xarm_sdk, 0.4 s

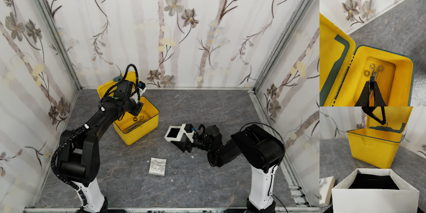R 343 -16 82, 42 88 -20, 91 -42 6, 68. L 460 173 172, 59 -29 -75, -54 -83 -11, 7. Camera -137 79 879, 64 -1 -77, -1 -100 1
right.set_servo_cartesian([342.9, -16.5, 81.6, 163.8, -77.8, 81.1])
right.set_gripper_position(612)
left.set_servo_cartesian([460.4, 173.3, 172.4, -171.8, -40.6, -38.3])
left.set_gripper_position(67)

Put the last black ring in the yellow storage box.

right.set_servo_cartesian([338.0, -12.8, 43.1, 179.6, -70.7, 48.4])
right.set_gripper_position(580)
left.set_servo_cartesian([474.8, 189.8, 188.2, -163.4, -44.8, -44.8])
left.set_gripper_position(0)
